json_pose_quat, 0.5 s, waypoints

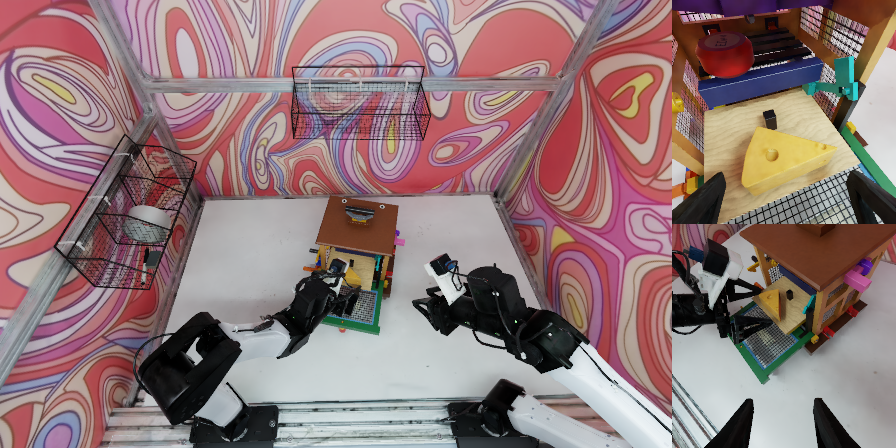R 200 -133 249, 58 54 -62, 60 -79 -13, 43. L 315 40 124, 77 -50 -39, -55 -84 0, 86. Camera -119 63 905, 63 -1 -77, -2 -100 -1
{"right": {"position": [0.200, -0.133, 0.249], "rotation": [0.193, -0.861, -0.260, -0.393], "gripper": 0.043}, "left": {"position": [0.315, 0.040, 0.124], "rotation": [0.157, 0.798, -0.238, 0.531], "gripper": 0.086}}

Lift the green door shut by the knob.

{"right": {"position": [0.196, -0.053, 0.185], "rotation": [0.058, -0.967, -0.023, -0.247]}, "left": {"position": [0.283, 0.218, 0.222], "rotation": [0.037, 0.898, -0.098, 0.427], "gripper": 0.087}}
